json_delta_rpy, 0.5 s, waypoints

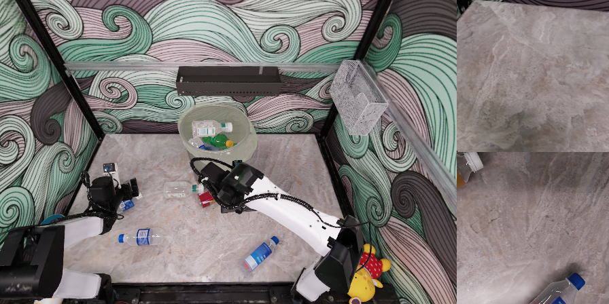R 235 -121 220, 40 -19 -90, -2 -98 20, 80. L 384 335 112, 88 15 -46, 16 -99 -1, 94. Camera -128 -64 881, 65 -1 -76, -1 -100 1

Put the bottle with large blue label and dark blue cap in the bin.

{"right": {"position": {"x": -93.5, "y": -43.0, "z": -91.4}, "rotation": {"roll": 3.5, "pitch": 9.9, "yaw": -51.1}, "grip": 0.87}, "left": {"position": {"x": 0.0, "y": 0.2, "z": 0.1}, "rotation": {"roll": 0.0, "pitch": 0.0, "yaw": 0.1}}}
